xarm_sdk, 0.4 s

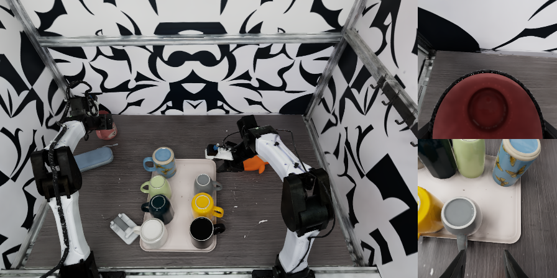R 357 -105 144, 5 65 -76, 98 10 15, 44. L 626 412 93, 70 4 -71, 5 -100 0, 88. Camera -118 -64 897, 62 -1 -78, -1 -100 0
right.set_servo_cartesian([357.4, -105.3, 144.4, 168.9, -39.2, 102.7])
right.set_gripper_position(399)
left.set_servo_cartesian([625.5, 411.5, 93.4, 180.0, -44.5, 2.9])
left.set_gripper_position(793)

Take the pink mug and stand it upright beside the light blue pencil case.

right.set_servo_cartesian([334.9, -119.4, 119.8, 177.9, -35.7, 99.3])
right.set_gripper_position(401)
left.set_servo_cartesian([616.7, 408.5, 97.6, 179.9, -46.0, 3.0])
left.set_gripper_position(629)
